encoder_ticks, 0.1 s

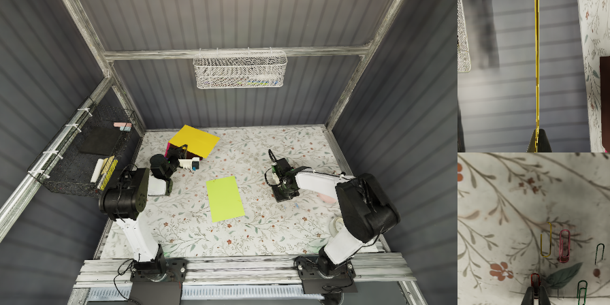R joints 21 98 51 -35 4 9, 282 -201 14, 14 0 -99, 22 -97 4, 6. L joints 1 112 42 67 24 96, 490 247 149, 92 -39 -6, -2 9 -100, 0. Camera -79 23 821, 62 2 -79, -1 -100 -3
2286,3161,2628,1645,2093,2150,6,2065,3325,2528,2809,2319,3136,0

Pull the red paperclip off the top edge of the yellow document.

2295,3158,2629,1656,2068,2152,2,2061,3367,2581,2666,2230,3100,0
